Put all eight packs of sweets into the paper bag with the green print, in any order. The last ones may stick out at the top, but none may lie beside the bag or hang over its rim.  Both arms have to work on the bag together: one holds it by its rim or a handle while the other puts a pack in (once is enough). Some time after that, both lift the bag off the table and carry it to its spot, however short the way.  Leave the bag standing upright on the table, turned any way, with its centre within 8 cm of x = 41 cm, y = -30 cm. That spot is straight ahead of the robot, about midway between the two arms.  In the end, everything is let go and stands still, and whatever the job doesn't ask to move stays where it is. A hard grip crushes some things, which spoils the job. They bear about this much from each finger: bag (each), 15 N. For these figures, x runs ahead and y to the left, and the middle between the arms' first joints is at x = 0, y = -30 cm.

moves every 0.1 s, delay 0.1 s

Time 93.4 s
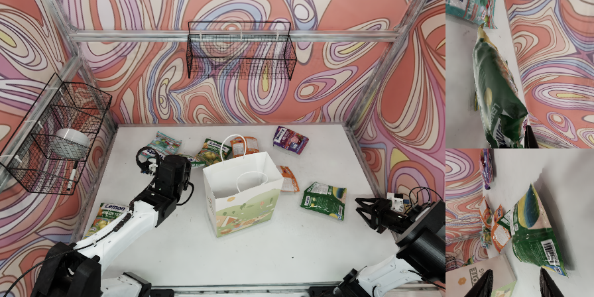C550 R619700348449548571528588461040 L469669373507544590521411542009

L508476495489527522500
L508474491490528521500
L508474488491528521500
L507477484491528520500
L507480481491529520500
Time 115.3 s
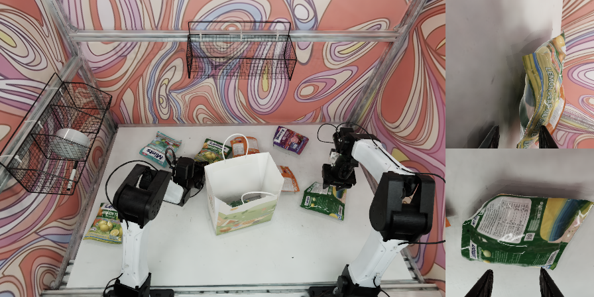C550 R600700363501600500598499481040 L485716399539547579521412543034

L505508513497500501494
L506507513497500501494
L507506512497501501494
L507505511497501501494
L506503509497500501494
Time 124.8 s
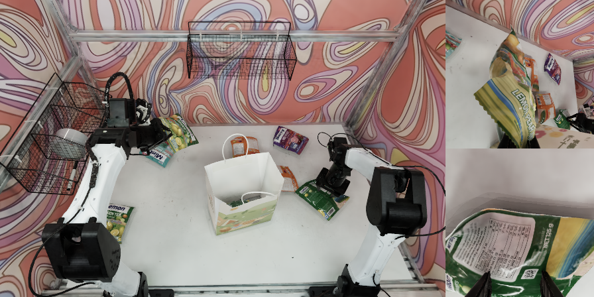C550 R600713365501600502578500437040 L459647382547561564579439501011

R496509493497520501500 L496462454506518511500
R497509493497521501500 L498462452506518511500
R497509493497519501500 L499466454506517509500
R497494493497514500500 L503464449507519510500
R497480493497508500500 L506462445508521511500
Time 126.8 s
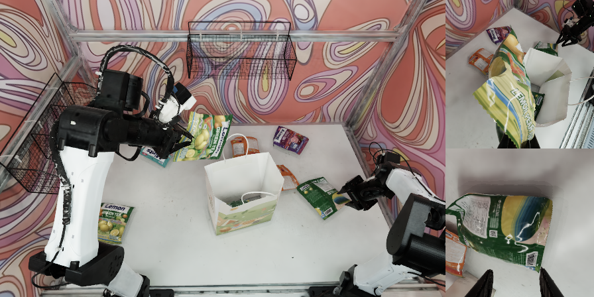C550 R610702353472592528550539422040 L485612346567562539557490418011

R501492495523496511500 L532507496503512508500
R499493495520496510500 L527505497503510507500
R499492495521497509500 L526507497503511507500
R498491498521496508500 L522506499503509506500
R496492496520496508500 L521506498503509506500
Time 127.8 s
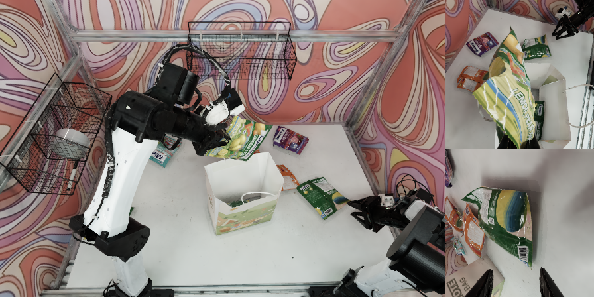C550 R614704345456569557535572440040 L505616349568567530537504407011

R494489499517497504500 L497502491
R494490498517498504500 L497502491
R494492495517499505500 L497501492
R494493494517499506500 L498500494
R494492496515499505500 L499499496
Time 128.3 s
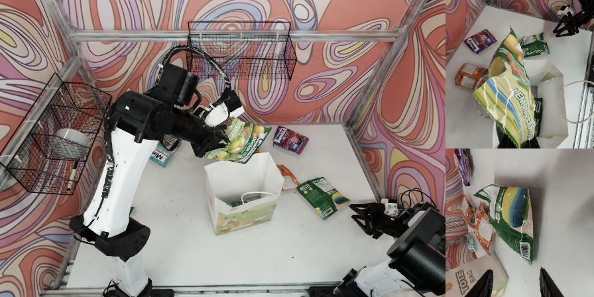C550 R614704343454559566530581450040 L505617347567569528536502407011

R494492499512498504500 L499498497
R493493501509498503500 L500497498
R493494501507498503500 L500497499
R493495501506498503500 L500497499
R493496500505499503500
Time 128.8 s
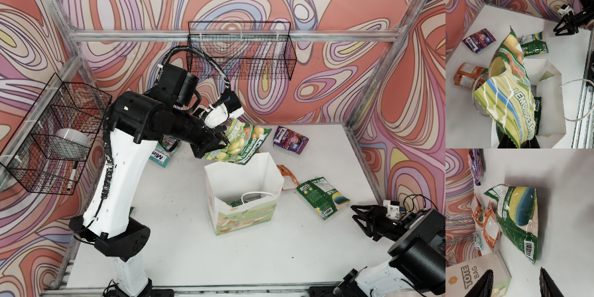C550 R614703342453552571530585457040 L504616346567569528536502407011

R495497500504499503500
R497498500502500502500
R499498500
hold
hold
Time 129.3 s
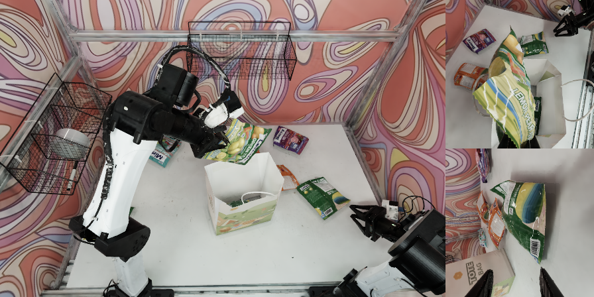C550 R613702342451548572528588460040 L504616346567569528536503407011

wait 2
L502500496506503504500
L504500492512506509500
L506500489517509512500
L504499489520510514500
L500512496514506516500
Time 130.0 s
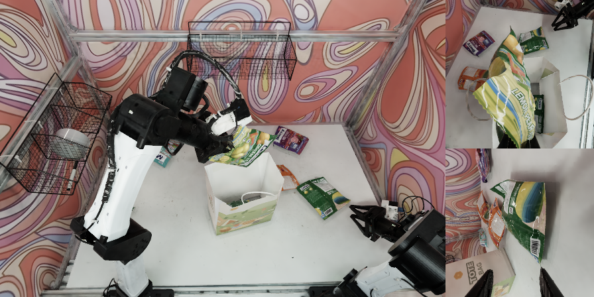C550 R613702342450548572527588460040 L507616343564571529528514405011

L499524504507503517500
L499539512500499517500
L501547515496497517500
L501540514496497514500
L503534515497497511500
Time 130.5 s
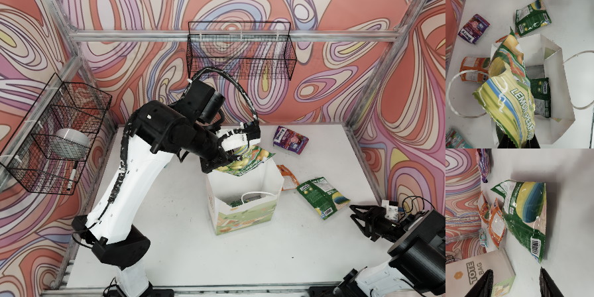C550 R613702342451548572527588460040 L508627341551581528519521404011

L505536517497496511500
L506535516497496510500
L507541516496496511500
L507544517496495511500
L506536515496496509500
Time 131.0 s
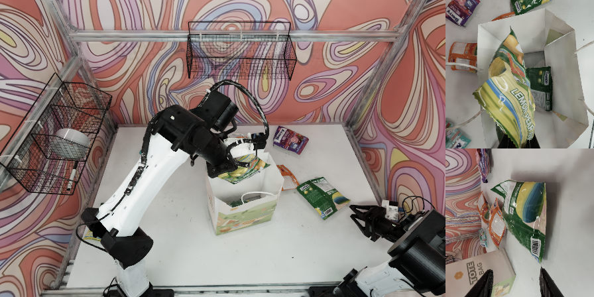C550 R613702342451548572527588460040 L509638344540588525518519403011

L506540515496495509500
L507543515496495509500
L505537512497495507500
L505538511497496507500
L505536512497496506500
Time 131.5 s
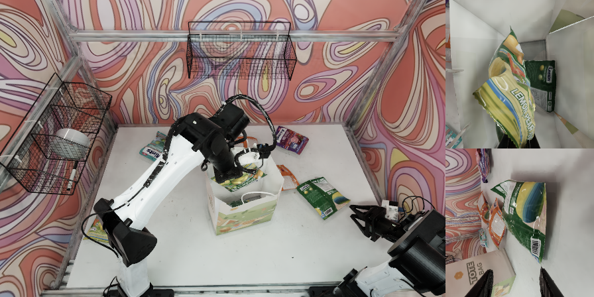C550 R613702342451548572527588460040 L510650346531593521518516403011

L504537510497496506500
L503529509497496505500
L502527507498496505500
L502525506498497505500
L500526505497497505500
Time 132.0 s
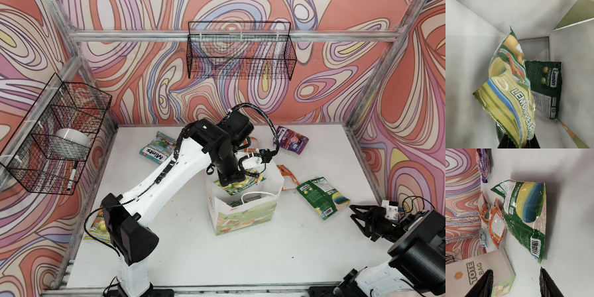C550 R613702342451548572527588460040 L512659348527594520520514403011

L500525504497497505500
L499524504497497505500
L499524504497497505500
L499523503497497505500
L499523503497497505500
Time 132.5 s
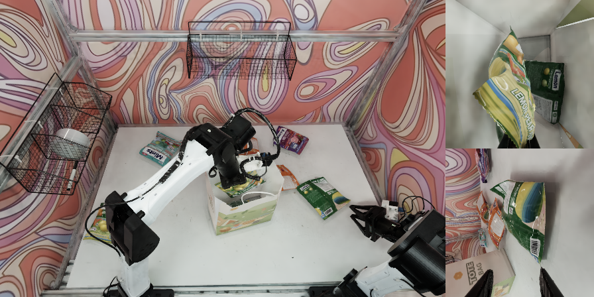C550 R613702342451549572527587460040 L513663349526595519520514403011

L498521503497497505500
L498519502498498505500
L497517502498498504500
L497515501498498504500
L497513501498498504500
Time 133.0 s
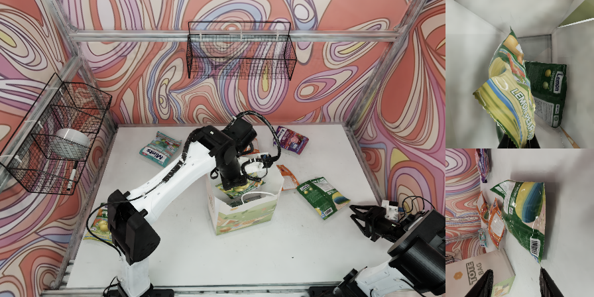C550 R613702342451549572527587460040 L513666349525595518520513403011

L497512501498498504500
L496512501498498504500
L497511501498498504500
L497509500498498503500
L498506500
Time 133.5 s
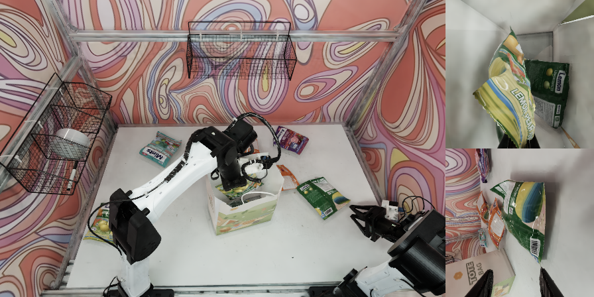C550 R613702342451549572527587460040 L513668350523596518521513403011

L498502499
hold
L500502499
L500505499
L500506500499500501500
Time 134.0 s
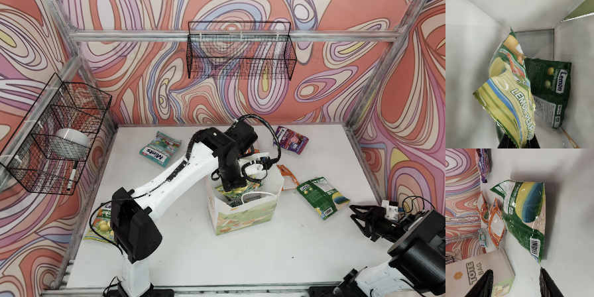C550 R613702342451549572527587460040 L513670350521596517522512403011

L501506501
L502505502
L502506502
L502508501500500500500
L503508502500500500500
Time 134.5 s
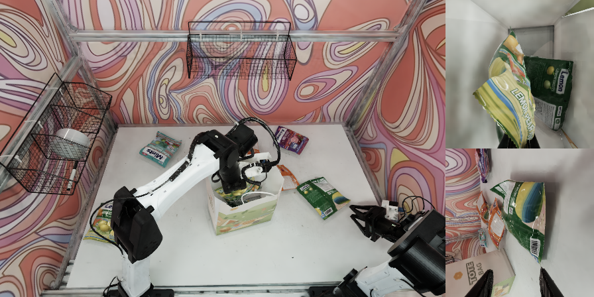C550 R613702342451549572527587460040 L512673350520597516522512403011

L503507501
L503507501499500501500
L502508501
L502508501
L501509500
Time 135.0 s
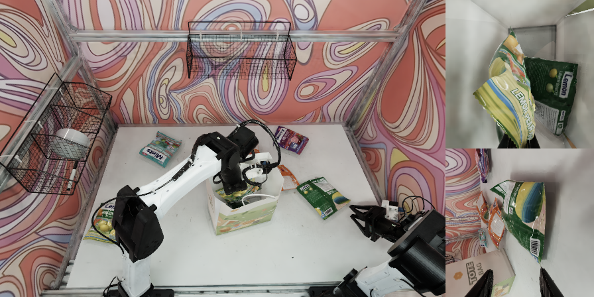C550 R613702342451549572527587460040 L513675350519597516522512403011

L501511499
L500511498498500501500
L500512498
L500514497497499502500
L500514497497499502500
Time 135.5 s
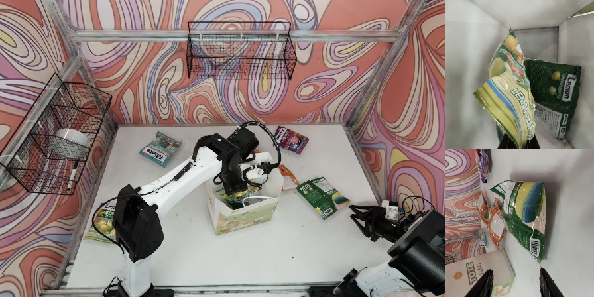C550 R613702342451549572527587460040 L513677351520597517523512403011

L499516497497500503500
L499519497497500503500
L500500500500500500500
L500500500
L500497499
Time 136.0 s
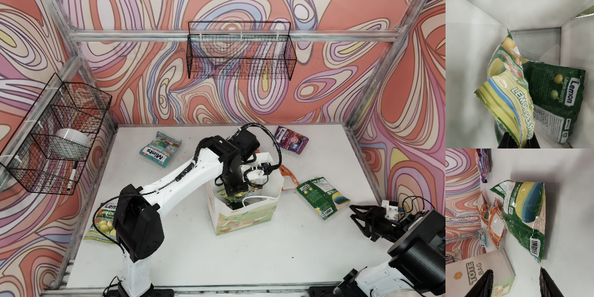C550 R613702342451549572527587460040 L514678351519596518523514404011

L500496498
L500497498
R500503501 L500497498
R500506501 L500496498
R500507502 L500496498
R500510502 L500497498
R501511503 L501498499
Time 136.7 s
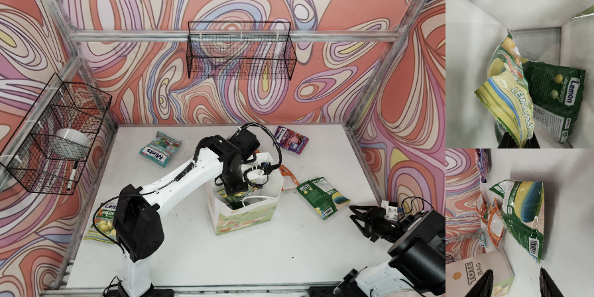C550 R613702342451549572528587460040 L514678351519597518523513404011

R501512503
R501512503
R502512503
R501512503
R501512504
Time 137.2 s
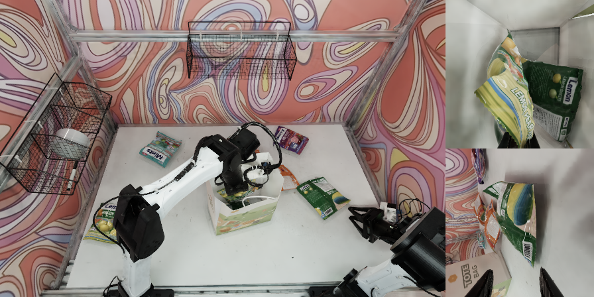C550 R613706342451548573527587460040 L514677351519597518523513404011

R500512504
R500511504
R500512504
R499512504
R499512503
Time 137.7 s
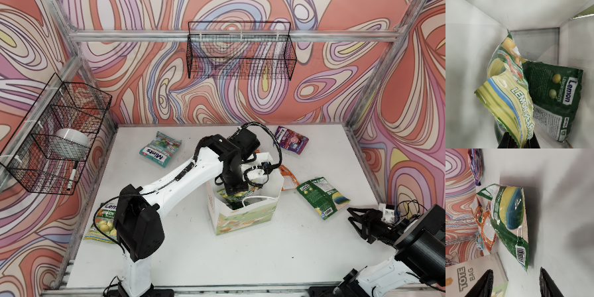C550 R614709343452548573527587460040 L514677351519597517523513404011

R499512503
R499512504
R499512504
R498512504
R499513504
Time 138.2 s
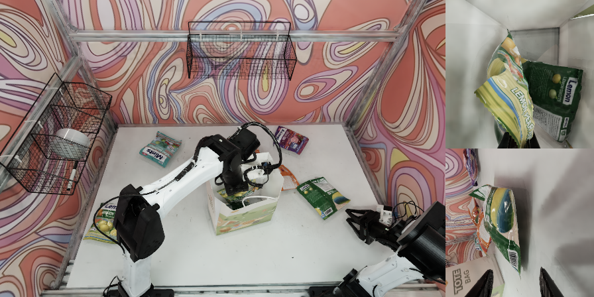C550 R613712343452548573527588460040 L514677351519597517523513404011

R499512503
R499512503
R499512504
R499512504
R499513503
